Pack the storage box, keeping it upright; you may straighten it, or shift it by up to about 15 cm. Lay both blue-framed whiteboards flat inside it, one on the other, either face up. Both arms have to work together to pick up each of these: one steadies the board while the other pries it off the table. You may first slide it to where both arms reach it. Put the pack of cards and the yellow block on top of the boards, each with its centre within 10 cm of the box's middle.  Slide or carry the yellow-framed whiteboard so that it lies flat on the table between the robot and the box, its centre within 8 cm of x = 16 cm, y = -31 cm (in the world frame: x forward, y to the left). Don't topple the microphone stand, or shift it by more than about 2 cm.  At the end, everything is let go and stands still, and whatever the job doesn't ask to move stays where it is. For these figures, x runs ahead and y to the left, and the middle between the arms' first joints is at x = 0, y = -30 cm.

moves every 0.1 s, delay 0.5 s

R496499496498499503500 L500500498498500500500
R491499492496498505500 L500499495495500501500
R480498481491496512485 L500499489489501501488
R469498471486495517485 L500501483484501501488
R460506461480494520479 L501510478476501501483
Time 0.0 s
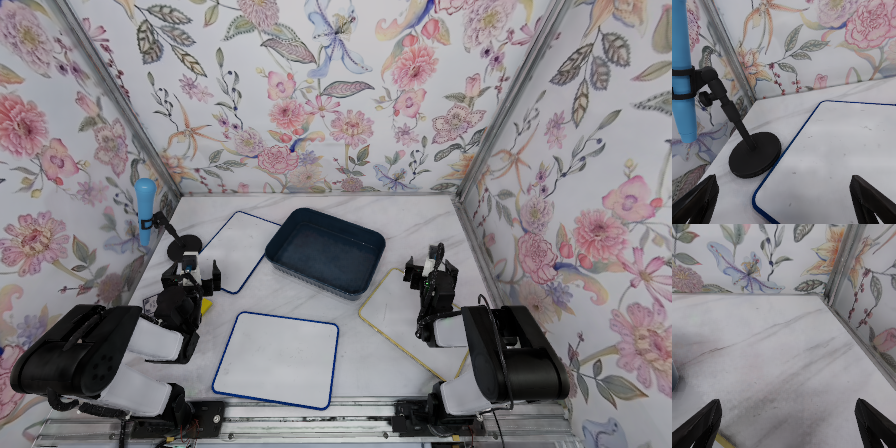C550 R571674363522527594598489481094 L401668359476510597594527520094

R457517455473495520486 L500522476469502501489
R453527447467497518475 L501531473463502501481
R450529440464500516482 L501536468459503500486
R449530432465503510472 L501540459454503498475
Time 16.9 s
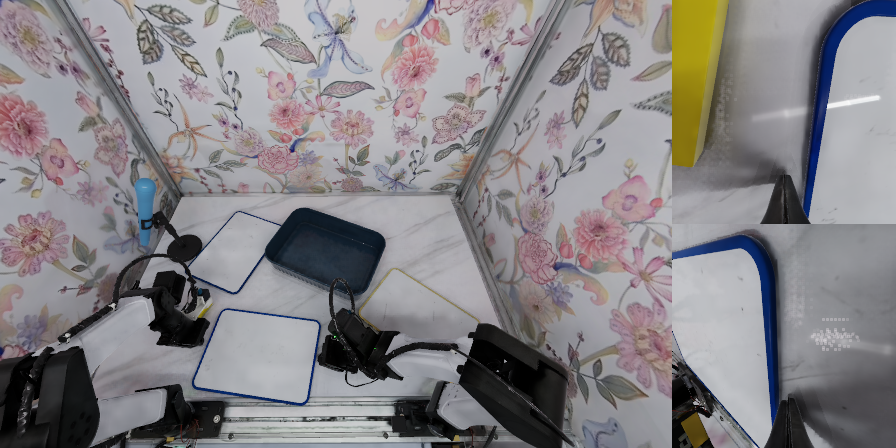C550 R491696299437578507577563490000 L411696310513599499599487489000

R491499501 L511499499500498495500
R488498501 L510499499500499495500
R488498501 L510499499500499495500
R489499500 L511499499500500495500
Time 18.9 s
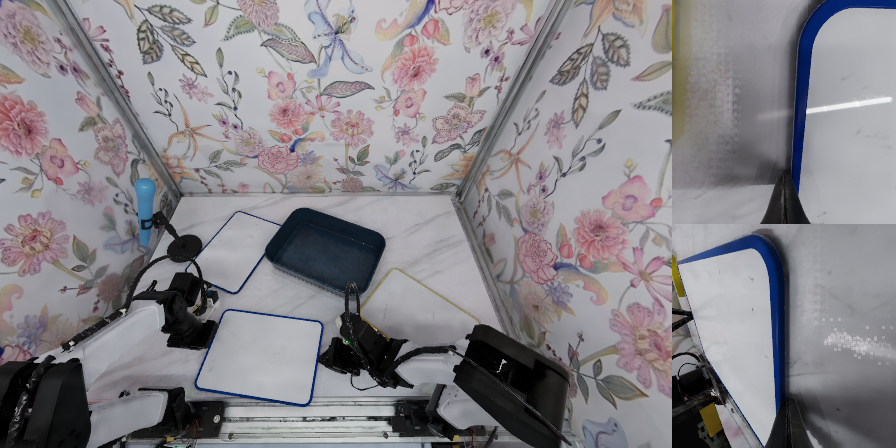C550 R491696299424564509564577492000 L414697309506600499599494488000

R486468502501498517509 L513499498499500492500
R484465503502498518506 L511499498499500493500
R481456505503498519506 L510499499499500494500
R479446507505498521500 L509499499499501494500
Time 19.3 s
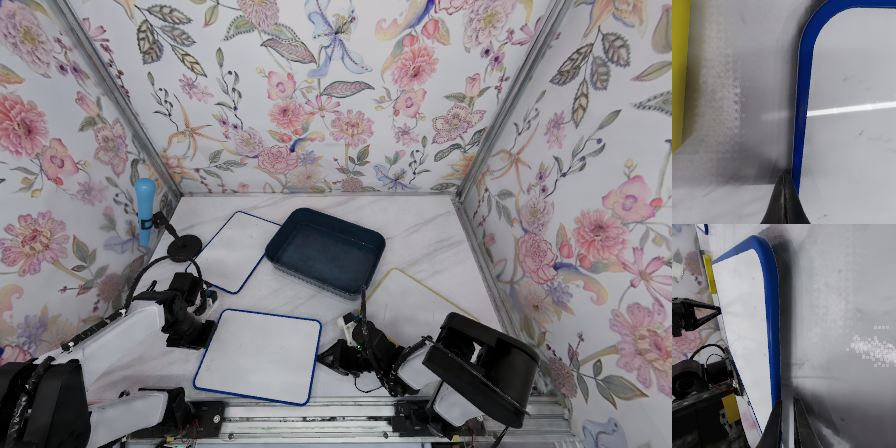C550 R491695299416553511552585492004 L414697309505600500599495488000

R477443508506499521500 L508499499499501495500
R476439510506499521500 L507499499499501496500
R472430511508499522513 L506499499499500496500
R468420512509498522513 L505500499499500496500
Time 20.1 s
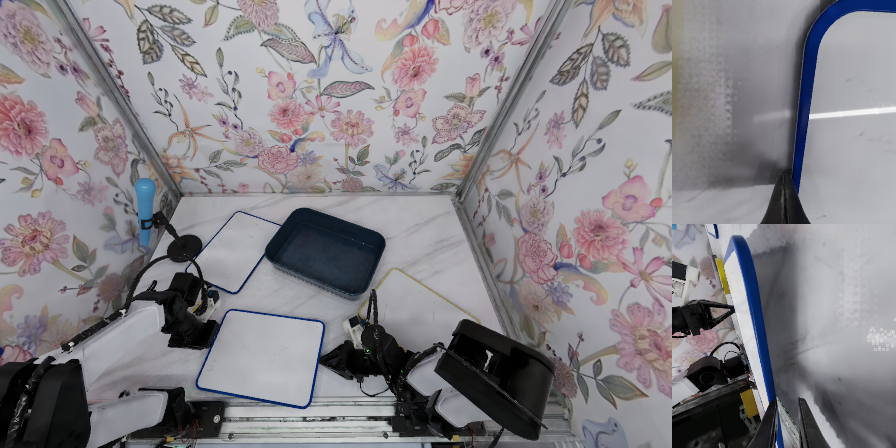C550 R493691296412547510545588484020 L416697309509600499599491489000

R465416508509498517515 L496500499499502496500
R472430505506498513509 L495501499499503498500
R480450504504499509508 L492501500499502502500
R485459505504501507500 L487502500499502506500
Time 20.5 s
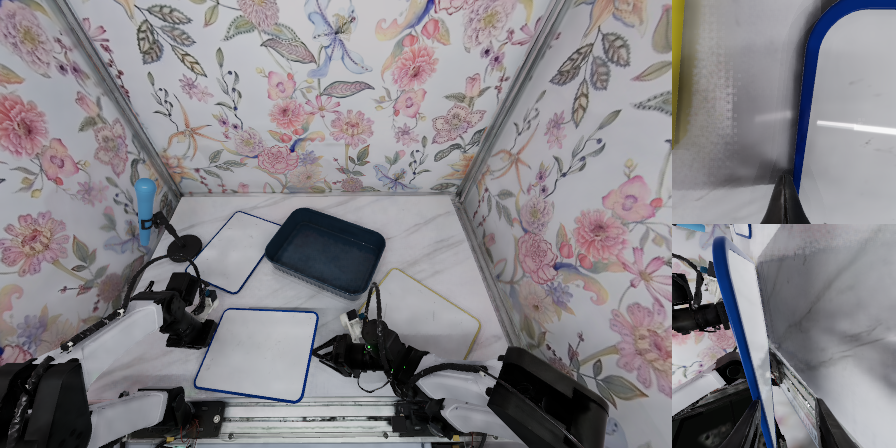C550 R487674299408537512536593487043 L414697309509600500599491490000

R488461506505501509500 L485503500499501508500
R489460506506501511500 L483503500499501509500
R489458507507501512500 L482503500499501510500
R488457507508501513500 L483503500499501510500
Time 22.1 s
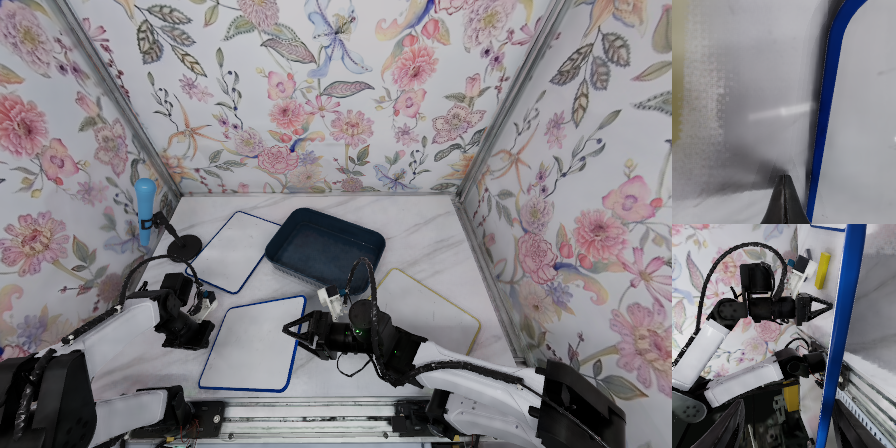C550 R476650301403523511523597495061 L414697308514599497598486488000

hold
hold
L502500501
R500502500
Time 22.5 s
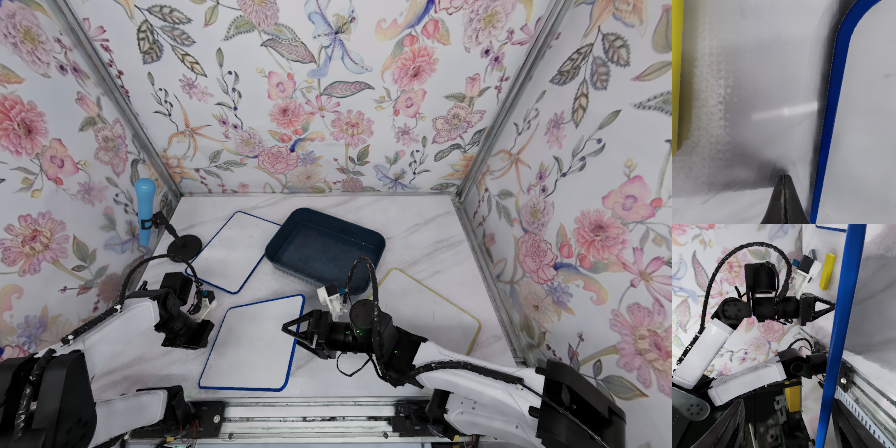C550 R476650301403522511522598496061 L413697309512599498598487487000

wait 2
R501508500499501494496
R502515501498502489500
R500519502497502482485
R498522501497501476487
R495522500497500473480
R494526499496499471486
R495530497496499473485
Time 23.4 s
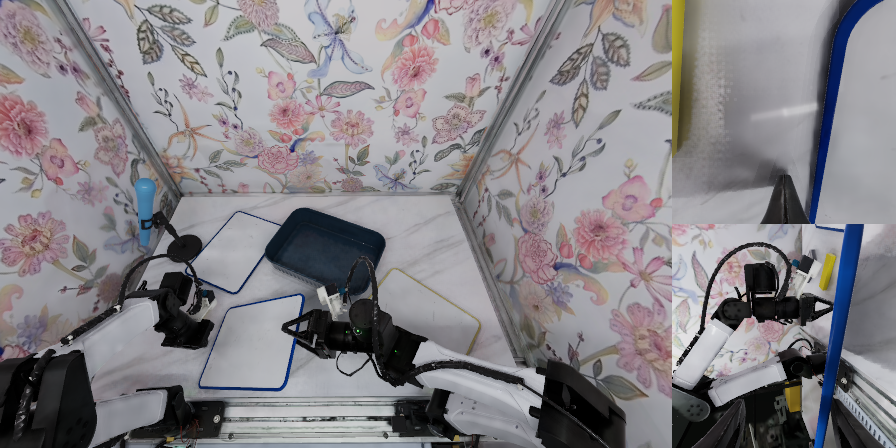C550 R476650301404524512524597495058 L413697309513599498598487488000

R496530496496498476491
R503530495496498482482
R507529496497499486486
R510528496498500490483
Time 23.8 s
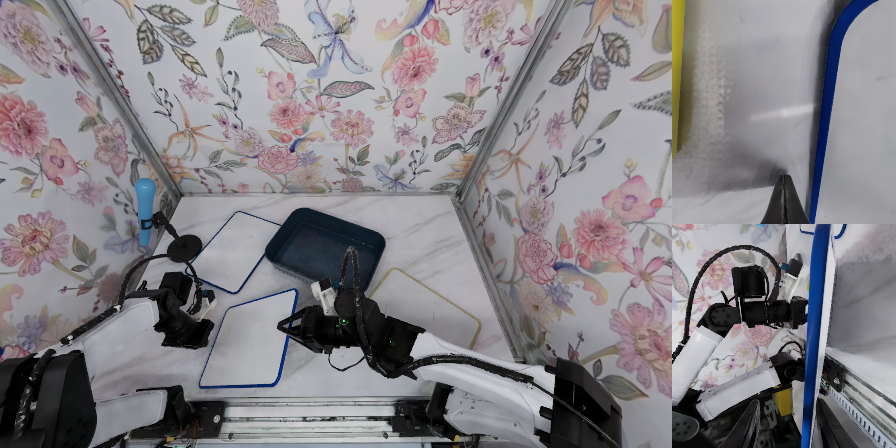C550 R472647302409539512539592494032 L413697309513599498598487488000

R509526497498500492490
R507522497499500493494
R506521497499500494494
R505520497498500495495 L501500498
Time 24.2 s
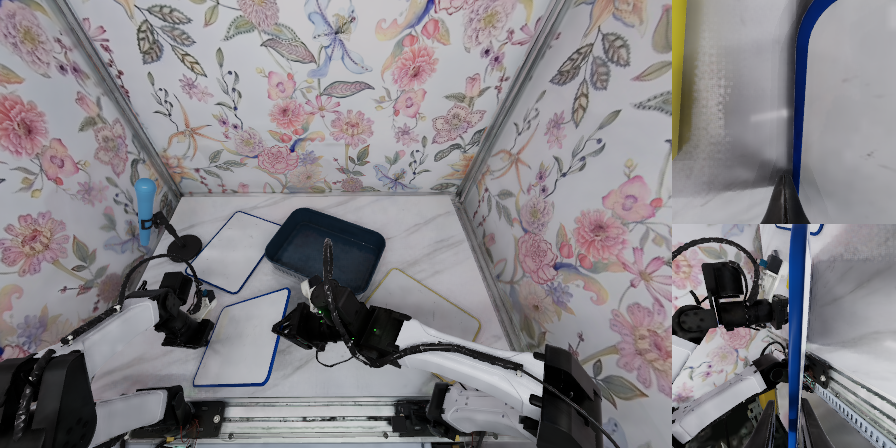C550 R470650302415552510551586493010 L413697309513599498598487488000

R505519497498500495495 L501500498
R505519497498500495495 L501500498
R505519497498500495495 L501500498
R504517498498500496495 L501500498
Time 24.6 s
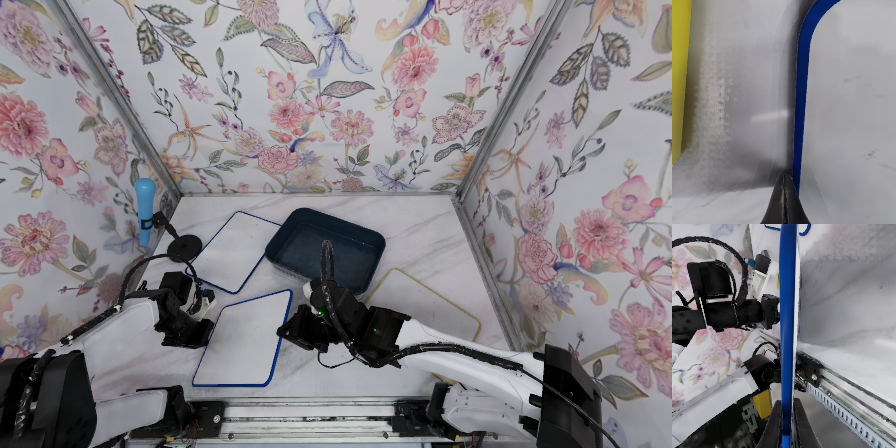C550 R471652302417554510554584493007 L413697310513599499598487488000

R503513498498500496495 L502500498
R502510499499500497495 L503500498
R501507499 L503500498
R500507499 L503500498
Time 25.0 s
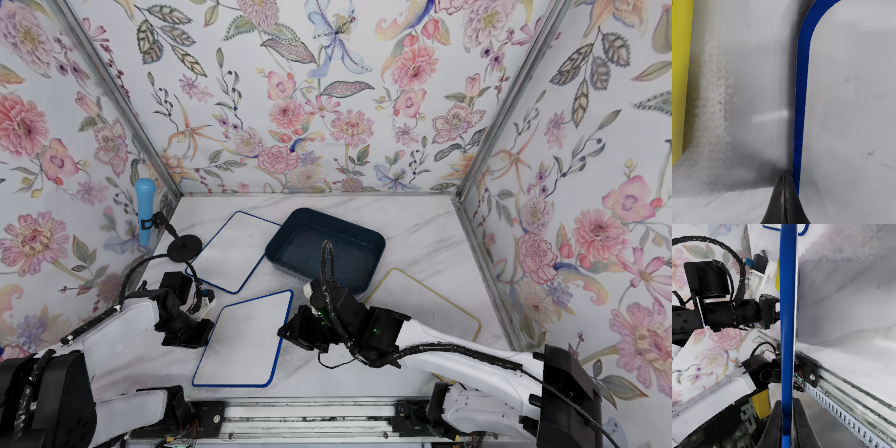C550 R472653301417555510555583493006 L413697310512599499599488488000

R500506499 L503500498
R500506499 L503500498
R500506499 L503500498
R500506499 L503500498
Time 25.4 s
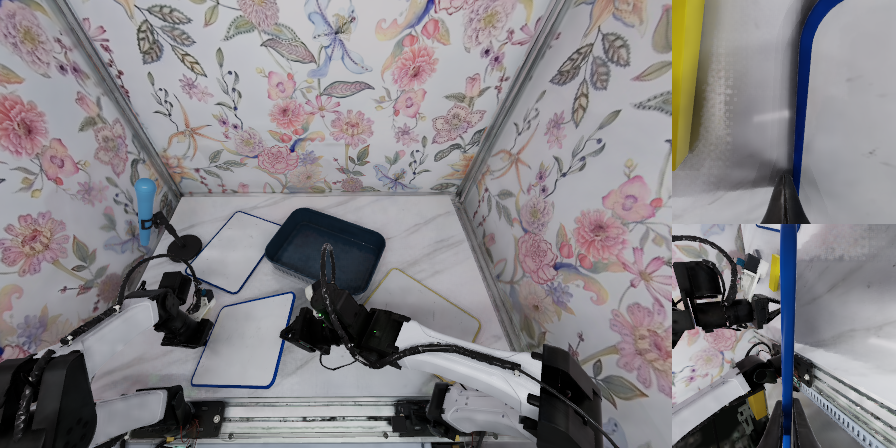C550 R472654301418557510556582493006 L412697310511599499599489488000

R500506499 L503500498
R500506499 L503500498
R500506499 L503500498
R500506499 L503500498
R500506499 L503500498
R502500499499500501496 L499495499
R503493499500500504496 L495491499
R508478504500500508496 L487476502500500499500
R512461510501501512496 L478464506502500502500
R520449527501503512496 L471450517507497508500
R524440542502504512496 L470443522510495513500
R527437551503503512496 L474459519509494514500
R527436551505501512496 L474478514507493514500
R529445548506499512496 L476495507503494513500
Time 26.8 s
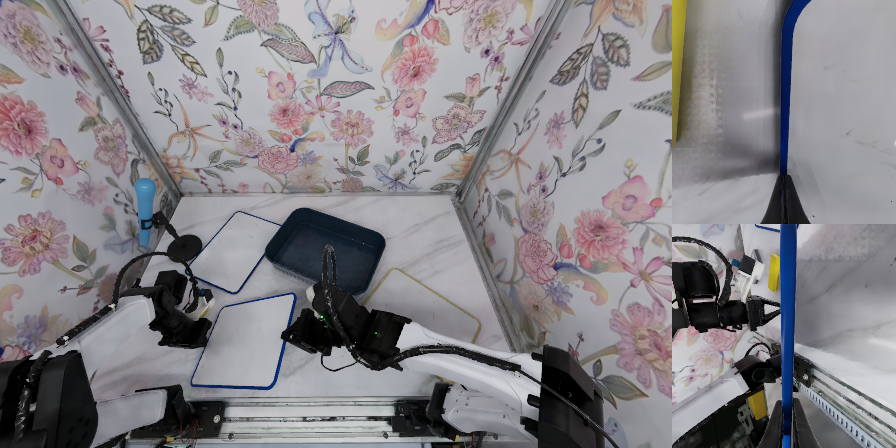C550 R474655302418556510555583491006 L413691309521598497597479490000

R531455545505498510496 L476500506503495513500
R534463544505497510496 L476500508503496513500
R535464544506497510496 L476500508504496513500
R538466543509497511496 L477500508504497513500
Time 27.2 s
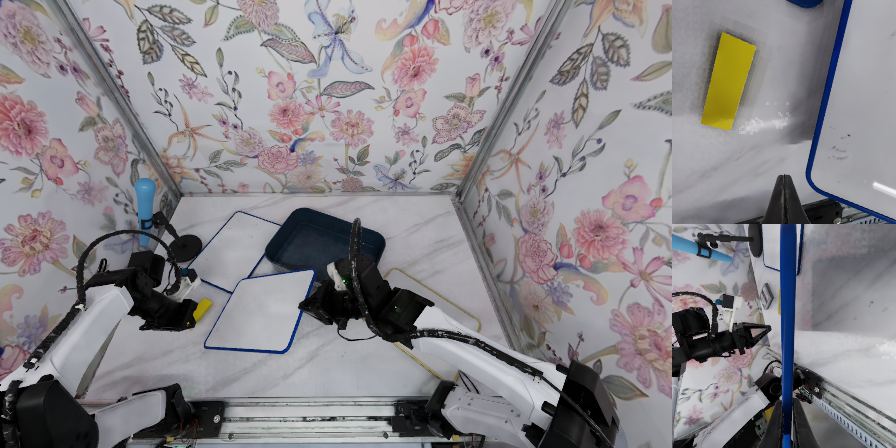C550 R485643320416551520548586483006 L410676316519598508598481492000

R539468542510498512496 L477500508504497513500
R541473540512498512496 L478500508503498513500
R542475540513498512496 L481500506502498512500
R538477536515498512496 L484500504501499510500
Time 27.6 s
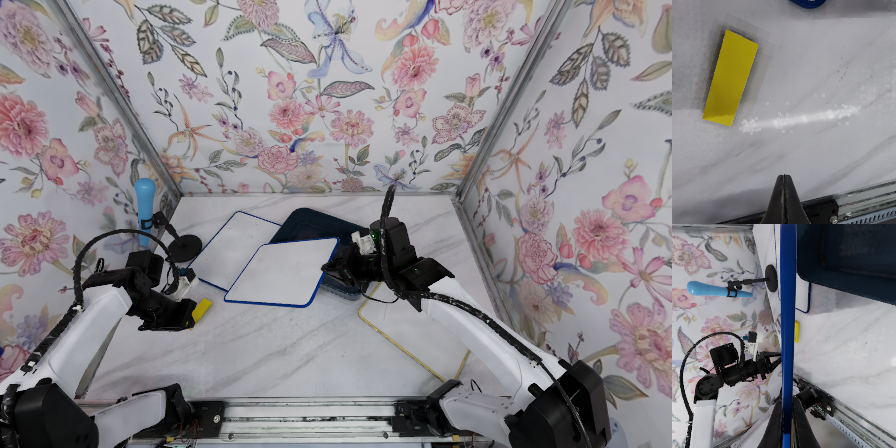C550 R498639339416548527543587477006 L410676315519598507598481494000

R535477532517497511496 L488500502501499507500
R522475522517495509496 L492500501500499505500
R513476513516494508496 L496499501
R503473505515493506496
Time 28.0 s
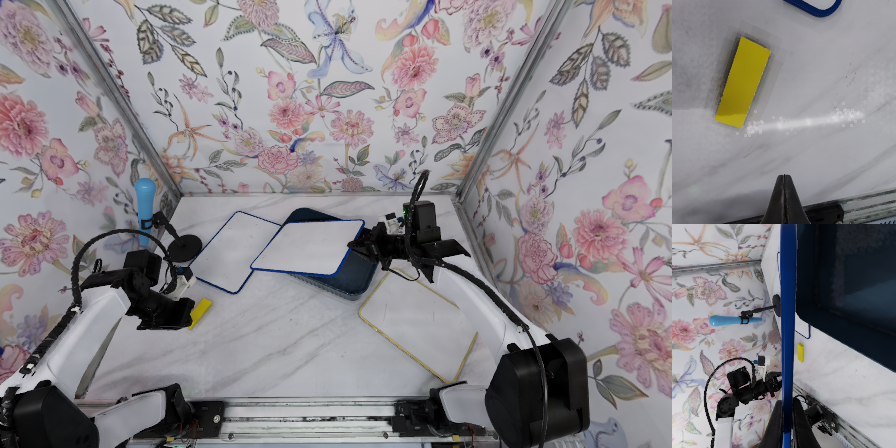C550 R514641355416543534535590473006 L407676316514598510599486495000

R499471501513493506496
R497474498511493505496
R497476497510493504496
R497478497509494504496
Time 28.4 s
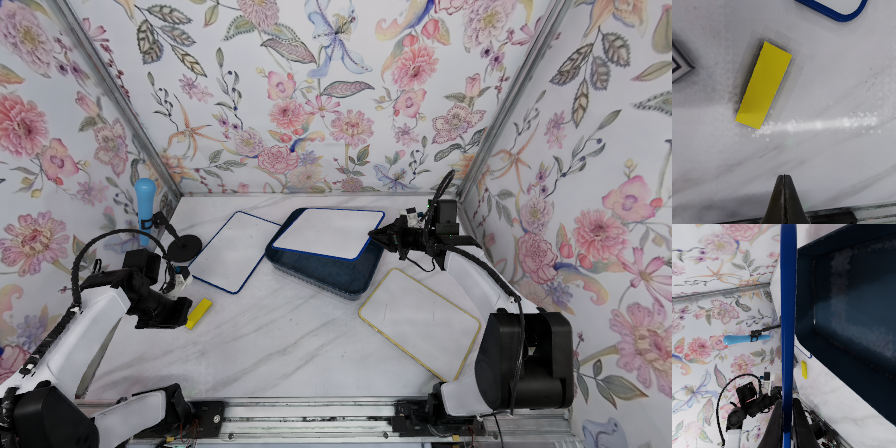C550 R525644365417537541529592474006 L404677317508599511600492497000

R497478497508494504496
R498480498508495503496
R499483498506496503496
R500485499505498502496
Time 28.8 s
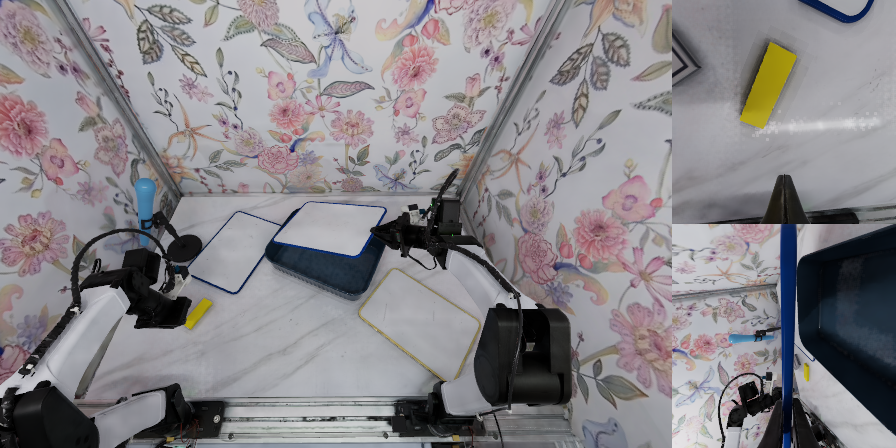C550 R525642366415534541528594479006 L404676317507599511600493497000

R500489500503499501496
R500493500
R500496499
hold
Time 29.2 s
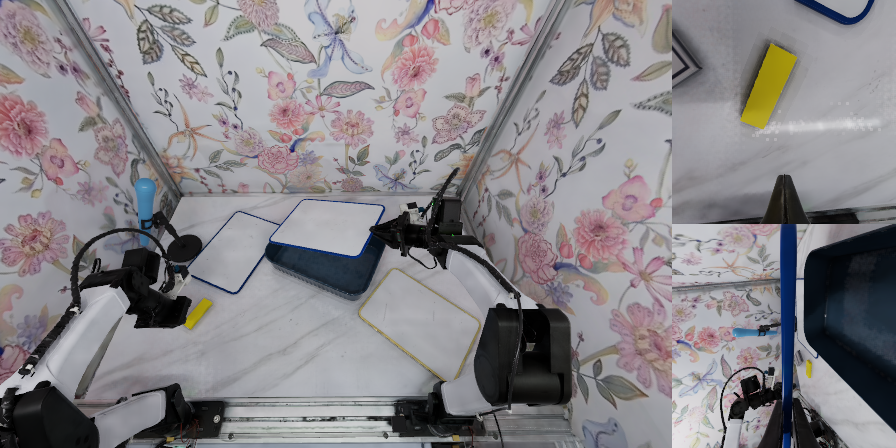C550 R525639365413530538526595484006 L404676317507599511600493497000

hold
hold
R501504498 L497501502499494500514
R502510498499501499496 L494502505498487501508
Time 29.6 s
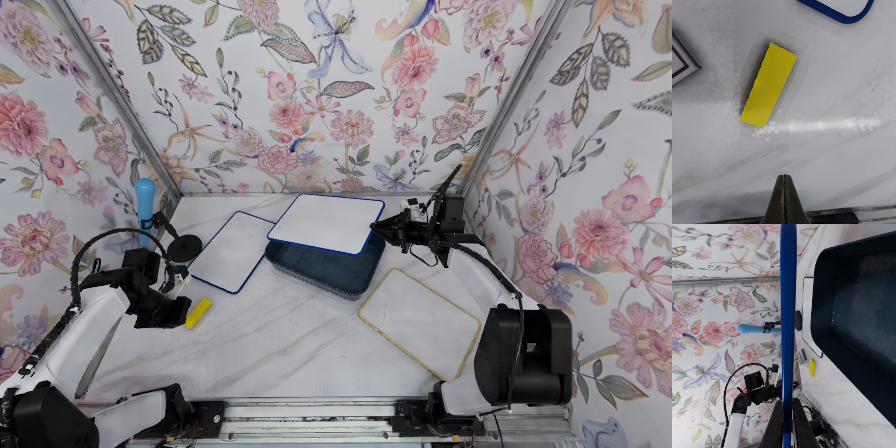C550 R524637365412528538525596487006 L404676317507599511600493497000

R504523497499501497496 L486504511496472502518
R505535496498501496496 L479505515494460505511
R502545498497501495496 L473506519494450507523
R498548501496501493496 L470506521495445509516
R494550506496502492496 L468506520497442511524
R492554509495502491496 L467505520498441512516
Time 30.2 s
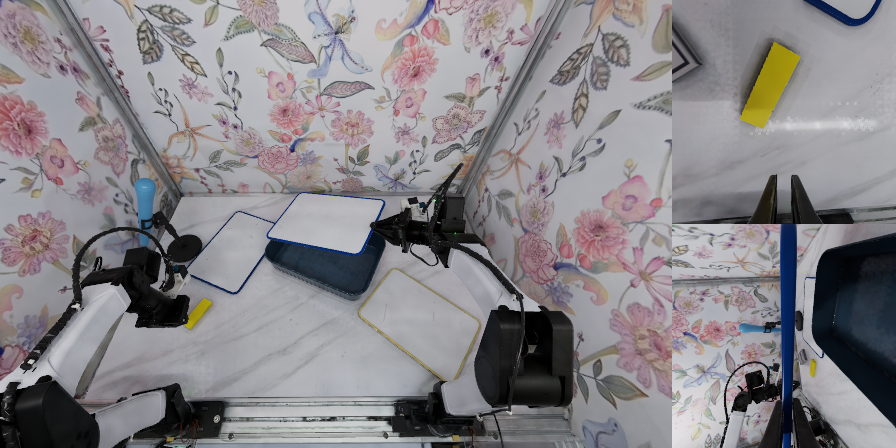C550 R525637365412527538525596489006 L404677318507599509599492507013

R489555508494502492496 L467506519499441513524
R489552507494502493496 L467506519500441514516
R491545507495502494496 L467506518501441515523
R492539507496502495496 L466506517502440517515
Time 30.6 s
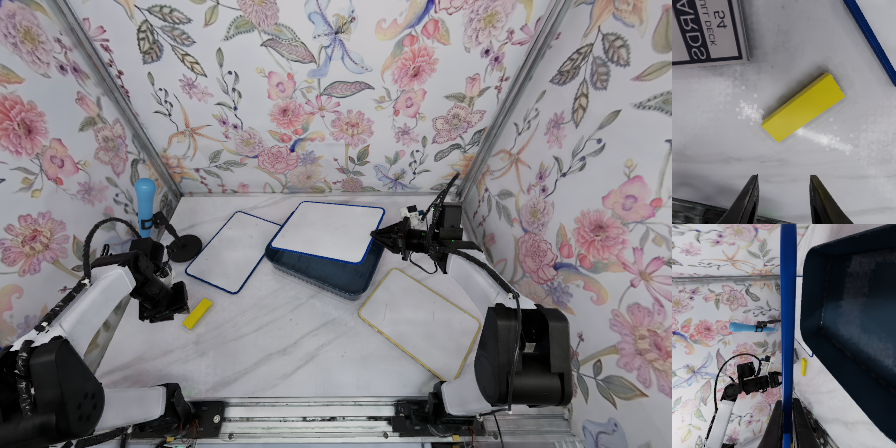C550 R525645364413531538529595488006 L397679324499600502585500553044

R493534506497502496496 L465506516503441518514
R493532504497502497496 L465506515504441519506
R494529503496502498496 L467505513504445519500
R495527502495503498496 L470505510504449518500
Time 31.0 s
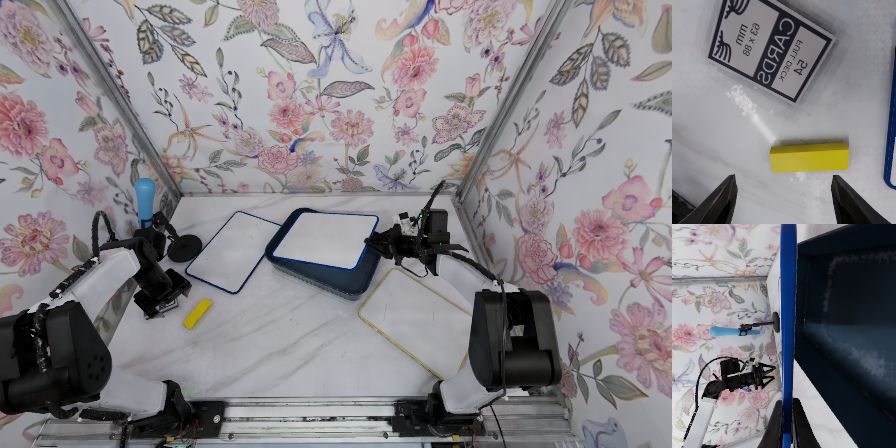C550 R522656366415537537534593485006 L389681331490599496543508590074

R498529501494503496514 L476503504503461515500
R500532500492503494500 L481502498501471512500
R502543499489503488512 L487501493499482509500
R504554499486503482500 L490501492497490507500
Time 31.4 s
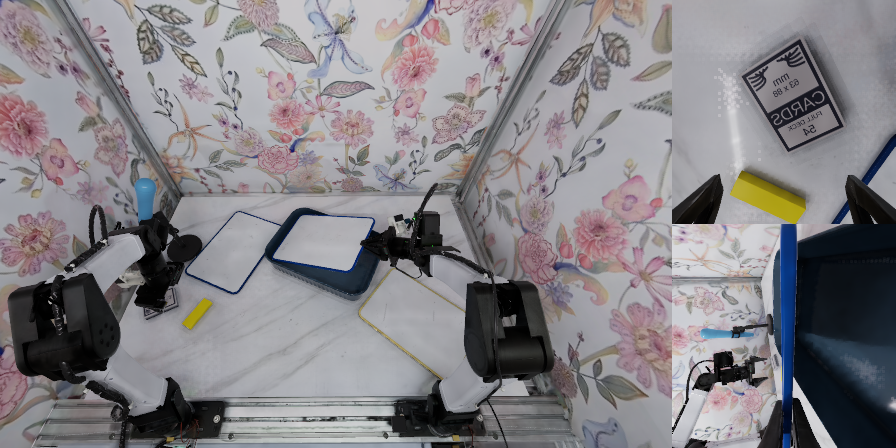C550 R520660367415538537535593487006 L380683339479597490488507599088

R505557498483503476510 L493501490496494505500
R506556497482503473510 L494501490495497504500
R506552494480503469511 L494501491495498503500
R507551491479503467506 L494501491495499503500
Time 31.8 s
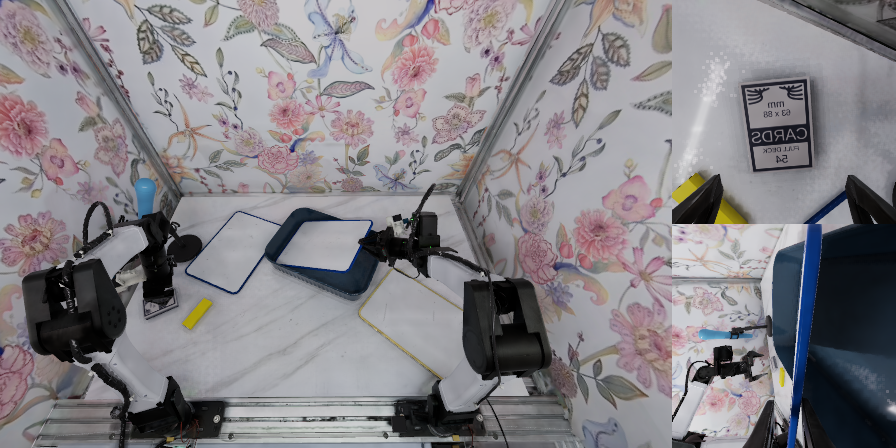C550 R519661368416539538537592488019 L375684342473596488456499590088

R509551488477503465507 L495502492496500502500
R512552485476503463500 L497501493497500502500
R515550483477503466505 L499501496
R517546480479503469500 L500501496
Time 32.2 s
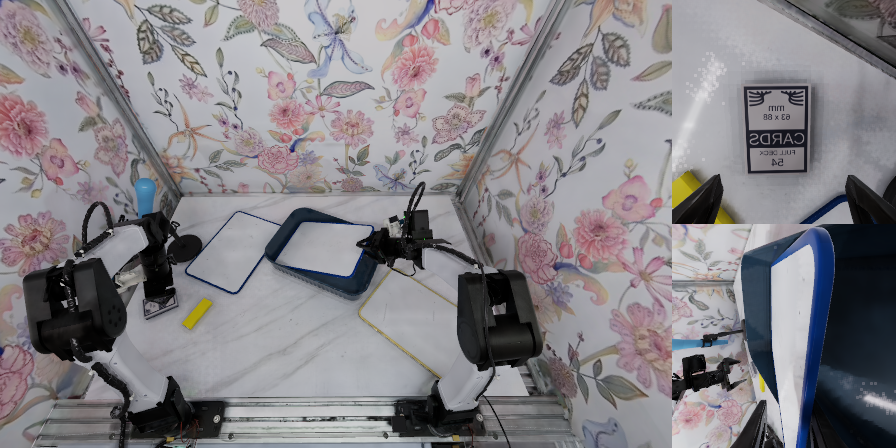C550 R519668370426557535553582480031 L374684342472595487452498588088

R520536479482503476500 L501502497
R521526479485503482500 L502502498
R521517480488502487500 L502502498
R519511481490502490500 L501502499
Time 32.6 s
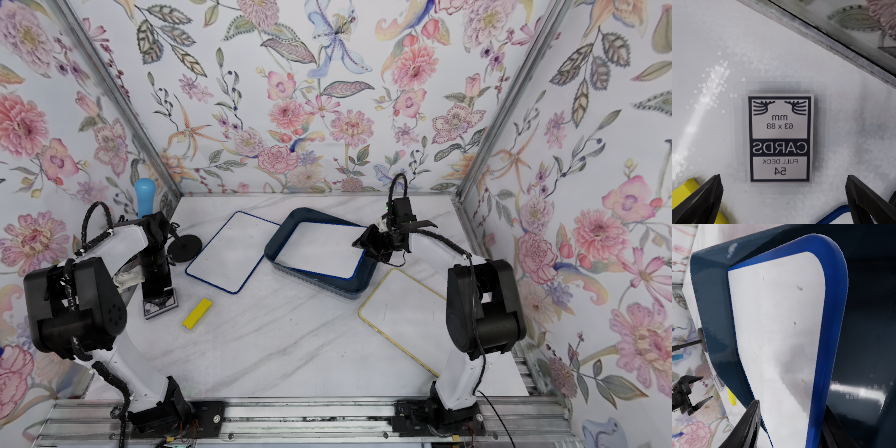C550 R518673372444578528573562471039 L373684340470594484452499588088

R517508483491501491500 L501501499
R514505486492501492500
R513505488494501493500
R512508488494502493500
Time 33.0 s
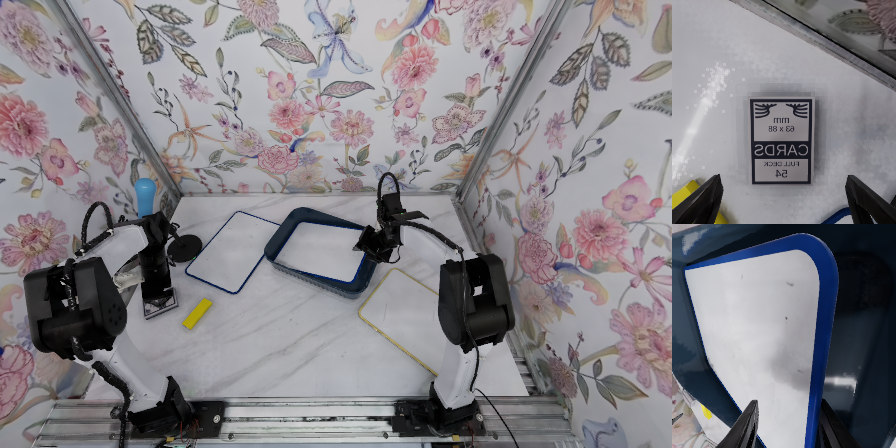C550 R520675369455587522580550466041 L373684340469594484452500588088

R512512487493502493500
R512513487493502493500
R512514487493502493500
R512513488493502493500
